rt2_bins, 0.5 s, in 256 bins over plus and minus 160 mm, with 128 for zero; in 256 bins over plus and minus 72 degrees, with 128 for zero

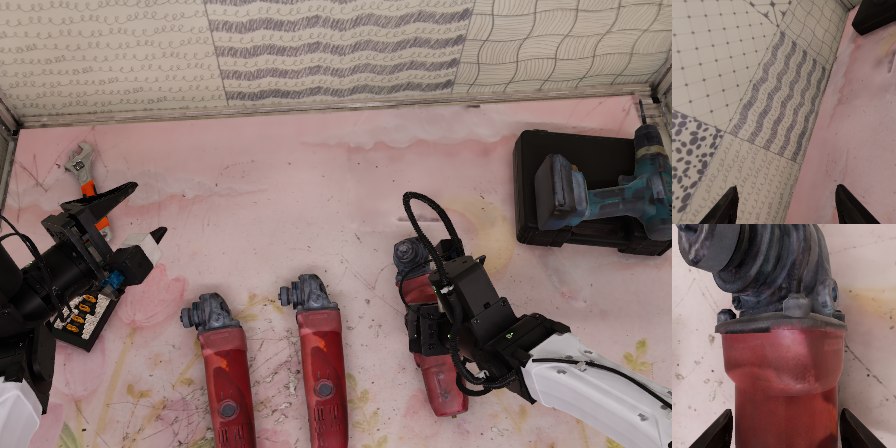R 354 -80 47, 46 23 -86, 16 -97 -17, 67. L 401 282 271, 77 -61 -17, -48 -39 -79, 60. Camera 59 60 899, 46 0 -89, 0 -100 0

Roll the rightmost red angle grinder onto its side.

0 126 138 128 102 124 126 181 125 142 122 139 115 119 92
